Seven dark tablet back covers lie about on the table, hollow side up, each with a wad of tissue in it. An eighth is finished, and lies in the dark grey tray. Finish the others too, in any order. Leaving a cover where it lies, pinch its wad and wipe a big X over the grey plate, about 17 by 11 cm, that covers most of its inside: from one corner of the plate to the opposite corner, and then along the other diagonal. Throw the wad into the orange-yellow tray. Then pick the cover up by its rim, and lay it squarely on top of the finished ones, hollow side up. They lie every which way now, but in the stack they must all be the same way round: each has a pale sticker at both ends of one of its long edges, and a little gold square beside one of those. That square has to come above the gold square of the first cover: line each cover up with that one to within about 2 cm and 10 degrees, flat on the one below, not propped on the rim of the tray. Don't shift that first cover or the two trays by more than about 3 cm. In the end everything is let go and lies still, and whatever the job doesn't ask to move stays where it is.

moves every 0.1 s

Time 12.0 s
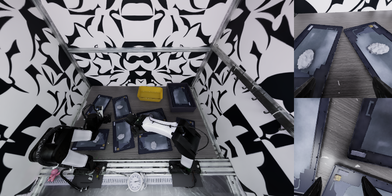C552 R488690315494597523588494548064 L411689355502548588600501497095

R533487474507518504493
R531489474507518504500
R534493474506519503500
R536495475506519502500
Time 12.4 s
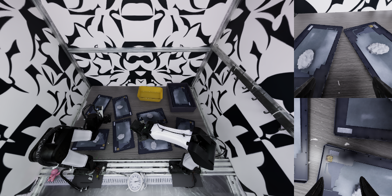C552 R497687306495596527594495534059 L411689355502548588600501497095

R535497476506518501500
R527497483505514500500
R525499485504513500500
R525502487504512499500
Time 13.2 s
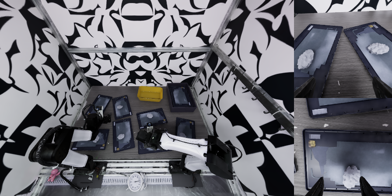C552 R507687297498595532599497516059 L411689355502548588600501497095

R519502492503506498500
R519502493503506498500
R519502493503505498500
R518502493503505498500
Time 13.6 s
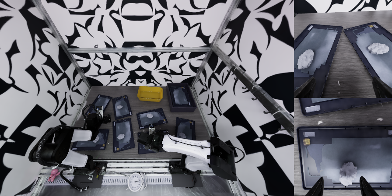C552 R510687295499594533599497511059 L411689355502548588600501497095

R516502495503504497500
R513501496503503497500
R512502498503502497500
R512502498502501497500
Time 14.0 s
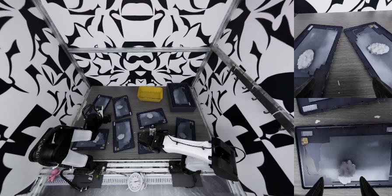C552 R510687295500594533600497509059 L411689355502548588600501497095

R512502498502501497500
R512502498502501497500
R510501499502501498500
R506500500
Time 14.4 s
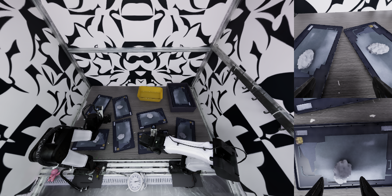C552 R513688294502594534600495508059 L411689355502548588600501497095

R502500500
hold
hold
hold
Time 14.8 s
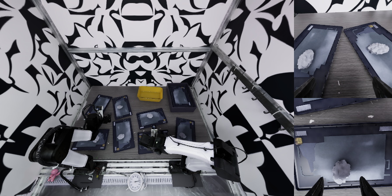C552 R513687294502594535600495508059 L411689355502548588600501497095

hold
R487499507499497500500
R473498514498494500500
R465497518498493500500
R455494522497491502500
R453493523497491503500
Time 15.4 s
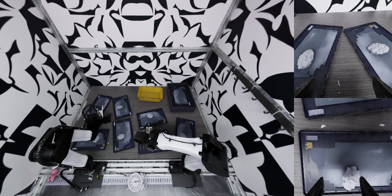C552 R505687298504594534599491514059 L411689355502548588600501497095

R455494522496491503500
R454497521496490503500
R456498520495490503500
R458499519495490503500
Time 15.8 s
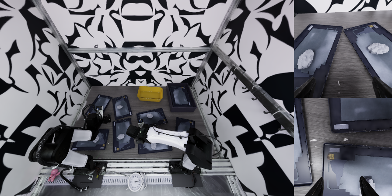C552 R493687305501595532597492521059 L411689355502548588600501497095

R469499514496492503500
R474500512496493502500
R477500510497494502500
R476501511497495502500
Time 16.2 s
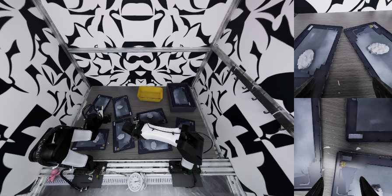C552 R486687308499595530596493527059 L411689355502548588600501497095

R479501510497495502500
R482501509497496502500
R484501508496497501500
R485501508497497501500
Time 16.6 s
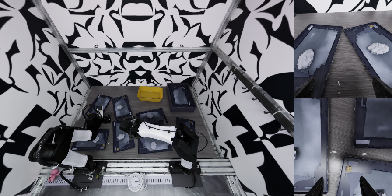C552 R482687310498596529595493530059 L411689355502548588600501497095

R485501507497497501500
R487501507497497501500
R488501506497497502500
R490501505497498502500
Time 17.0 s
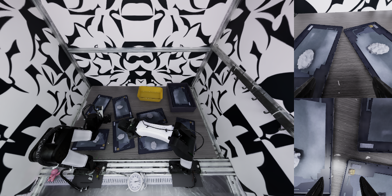C552 R480687311498596529595492532059 L411689355502548588600501497095

R492501504497499502500
R493501504497499502500
R493501504497499502500
R493501504497499502500
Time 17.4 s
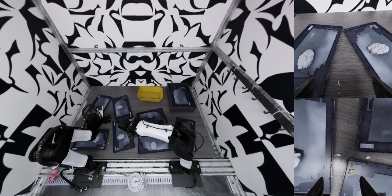C552 R480687311498596528594493532059 L411689355502548588600501497095

R493501504497499502500
R494501503
R496500501
R498500500
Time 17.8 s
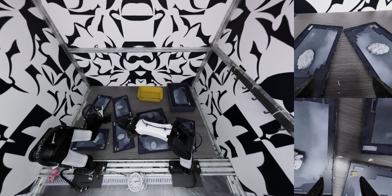C552 R478688312496596526594495533059 L411689355502548588600501497095

hold
hold
hold
R514499506501501500505
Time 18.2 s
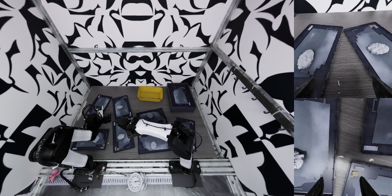C552 R478688312496597525594495533060 L411689355502548588600501497095

R528499511501501500505
R539498514
R544493514501501501507
R540488515502500503507
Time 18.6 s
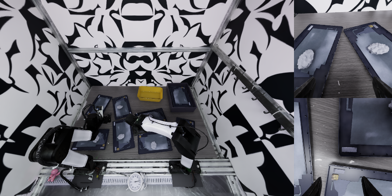C552 R491689317500597524595493530067 L411689355502548588600501497095

R537488514503499504500
R538492513502498503500
R539495512502498502500
R536496511502497502500
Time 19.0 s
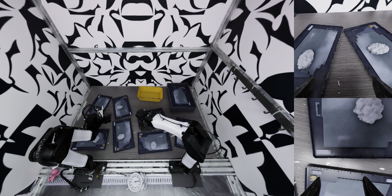C552 R504688322500597524596494528069 L411689355502548588600501497095

R524496507502497502500
R519496506502497503500
R516497505503497503500
R517499504502498502500
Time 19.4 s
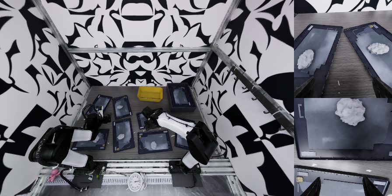C552 R511688325499597524596494529069 L411689355502548588600501497095

R516498504502499502500
R511497503502498502500
R510497501503498502500
R509497500503498502500
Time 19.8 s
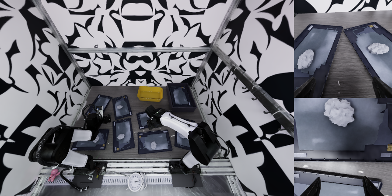C552 R515688327499597524595494529069 L411689355502548588600501497095

R509497501502499502500
R508497502502499502500
R508498501502500502500
R505498499502499502500
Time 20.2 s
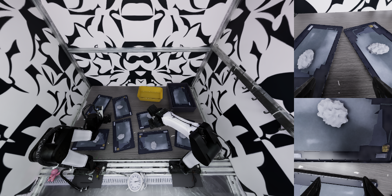C552 R518688328499597524596494529069 L411689355502548588600501497095

R502497498502499502500
R501496498503499503500
R500496498503500503500
R500496498503500502500
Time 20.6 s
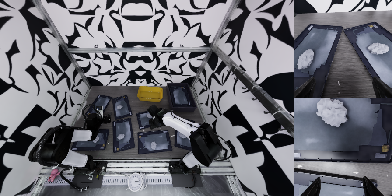C552 R518688328498597524595494530069 L411689355502548588600501497095

R500497498
R500497499
hold
hold
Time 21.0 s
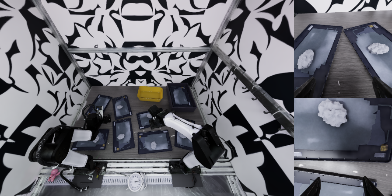C552 R518688328497597526595495530069 L411689355502548588600501497095

hold
hold
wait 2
R499500492500492500500
R498499484500485500500
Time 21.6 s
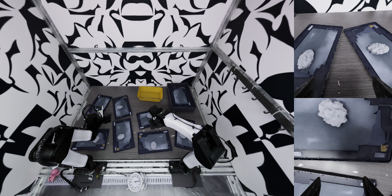C552 R519688327497596526595495530069 L411689355502548588600501497095

R496498477500478500500
R492497475499474500500
R490498474499472500500
R491499473498471500500
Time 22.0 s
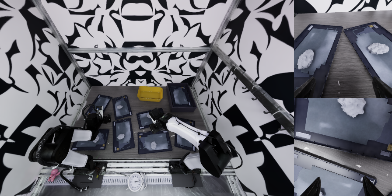C552 R518686321490596526586495551069 L411689355502548588600501497095

R493500471498471499500
R493500470498470499500
R493501469498470499500
R494502468497470499500
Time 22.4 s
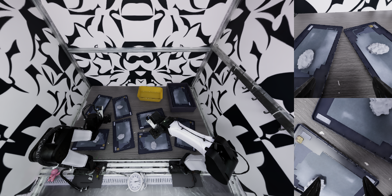C552 R516686313483596523569494572069 L411689355502548588600501497095

R494503468497470499500
R494503468497470499500
R495503467497470498500
R495503467497471498500
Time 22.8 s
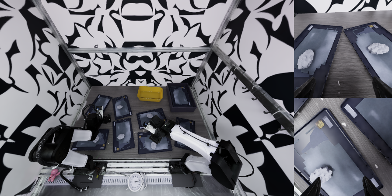C552 R514686306478596519547494588069 L411689355502548588600501497095

R496503468497472498500
R497503470496475498500
R498503474496478498500
R499505478496482498500
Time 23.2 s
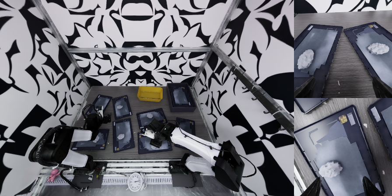C552 R513685300475596513526493596069 L411689355502548588600501497095

R500506480496485499500
R500507482496487499500
R499507483496488499500
R498506484497488499500
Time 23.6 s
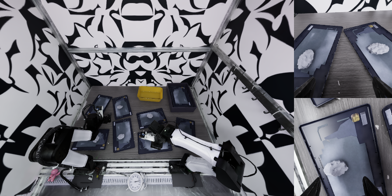C552 R513687297475596510515494599069 L411689355502548588600501497095

R498506484497488499500
R499505487497491499500
R499503491497494500500
R499502493497496500500
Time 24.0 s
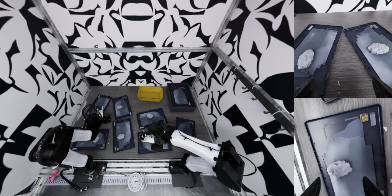C552 R512688295475597508509494599069 L411689355502548588600501497095

R499502493497497500500
R499502493497497500500
R499502493497497500500
R499502494497498500500
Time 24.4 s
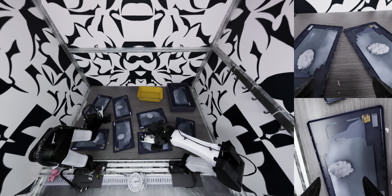C552 R512688294474596507508495600069 L411689355502548588600501497095

R500502495
R501502497
R501502498
R501501499
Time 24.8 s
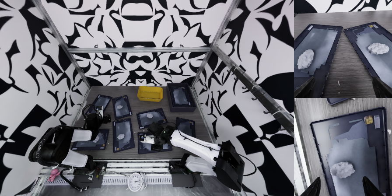C552 R512688293473596506507496600069 L411689355502548588600501497095

R502502499
R501501499
hold
hold
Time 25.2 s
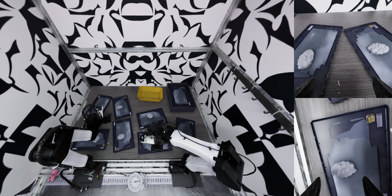C552 R512688293474597505506497600069 L411689355502548588600501497095

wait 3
R500508502501499500500
R500515502
R500520502
R499519503501498501500
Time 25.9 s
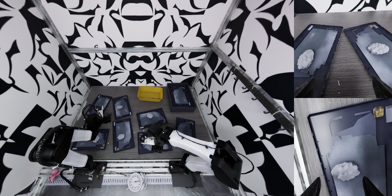C552 R513693292477597503506499600069 L411689355502548588600501497095

R496514505502498503500
R495510506503498503500
R495509505503498503500
R496509505502499503500
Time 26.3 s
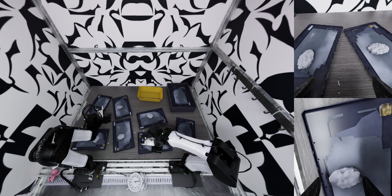C552 R513696292476597503504498600069 L411689355502548588600501498095

R498510505502499502500
R498509505
R497506504
R497503504
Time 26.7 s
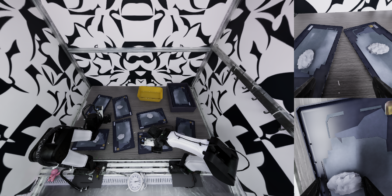C552 R513699292476597503503498600069 L411689355502548588600501498095

R498502504
R499502503
R499502503
R499501502
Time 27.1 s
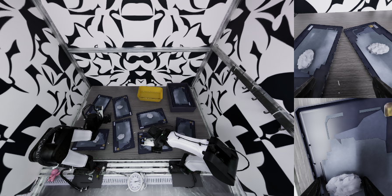C552 R512699292475597504502497600069 L411689355502548588600501498095

R499500502
hold
hold
hold
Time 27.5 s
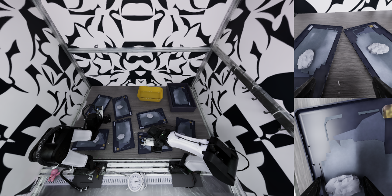C552 R512699293474597504502496600069 L411689355502548588600501498095

R501499500500500500491
R501499500500500500491
R501499500500500500460
R500499500500500500460
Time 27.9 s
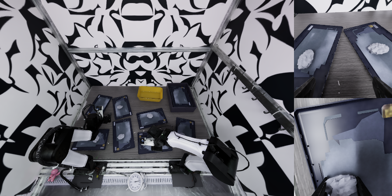C552 R512699293474597504502496600044 L411689355502548588600501498095

R500499499500500500460
R500499499500500500460
R500499499499500500460
R500499499500500500460
R488484510500506500490
